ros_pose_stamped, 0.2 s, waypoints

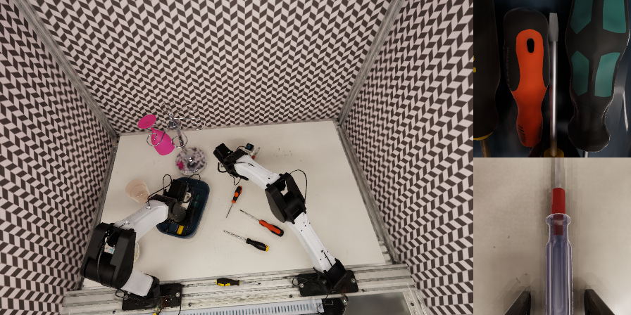R 477 -56 15, 42 -27 -87, -53 -85 1, 42. L 272 206 17, 17 -6 -98, -32 -95 1, 14. Camera -93 -8 993, 55 -1 -84, -7 -100 -3
right_pose: {position: {x: 0.4773, y: -0.0559, z: 0.0149}, orientation: {x: 0.929, y: -0.266, z: 0.245, w: 0.076}}
right_gripper: {position: 0.0419}
left_pose: {position: {x: 0.2715, y: 0.2059, z: 0.0171}, orientation: {x: 0.983, y: -0.162, z: 0.089, w: 0.018}}
left_gripper: {position: 0.0144}

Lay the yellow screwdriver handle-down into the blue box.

right_pose: {position: {x: 0.4767, y: -0.0557, z: 0.0149}, orientation: {x: 0.928, y: -0.267, z: 0.249, w: 0.075}}
right_gripper: {position: 0.0000}
left_pose: {position: {x: 0.2710, y: 0.2055, z: 0.0167}, orientation: {x: 0.982, y: -0.164, z: 0.088, w: 0.018}}
left_gripper: {position: 0.0261}
